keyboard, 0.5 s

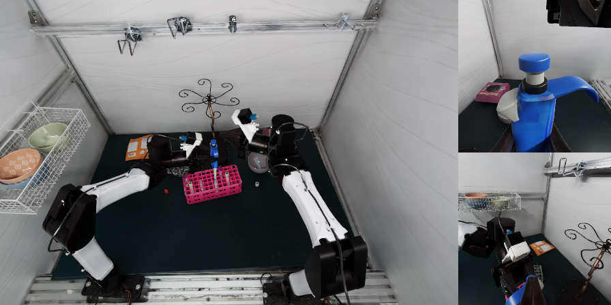R -21 483 476, -92 6 38, 38 -6 92, 0. L -63 604 495, 98 7 18, 18 2 -98, 32. Camera 876, -1 77 64, 100 1 0

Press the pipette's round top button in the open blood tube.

R> a26 f20 w10 L> x32
